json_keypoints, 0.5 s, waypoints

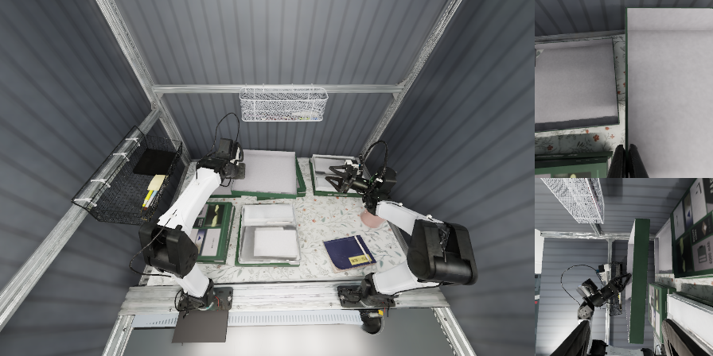R 405 -201 264, 48 88 -1, 2 -2 -100, 62. L 449 201 236, 61 -6 -79, -10 -100 1, 2. Camera -46 68 798, 63 0 -78, -1 -100 -1
{"right": {"points": [347.0, -305.6, 265.1, 404.3, -199.6, 304.5, 405.7, -201.5, 223.0]}, "left": {"points": [375.3, 208.8, 330.7, 448.0, 190.3, 236.4, 450.0, 212.0, 236.2]}}

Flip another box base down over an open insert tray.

{"right": {"points": [363.9, -275.3, 250.2, 421.9, -170.4, 291.7, 421.8, -170.1, 209.5]}, "left": {"points": [417.1, 197.8, 346.3, 479.8, 152.2, 254.2, 489.5, 169.6, 254.3]}}
